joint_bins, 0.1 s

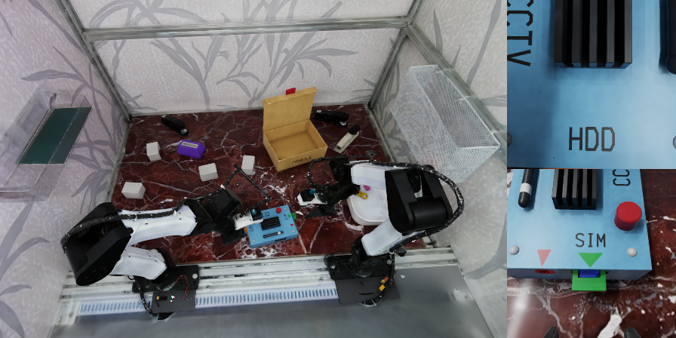R joints 6 87 37 -43 -46 -96, 183 -157 45, -12 71 -69, 98 19 3, 38. L joints -54 74 28 -17 11 22, 131 62 29, 10 -48 -87, -98 -19 -1, 22. Camera -199 32 872, 57 -2 -82, -6 -100 -2

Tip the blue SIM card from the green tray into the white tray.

128 128 128 127 128 127 104 128 128 128 128 128 128 0
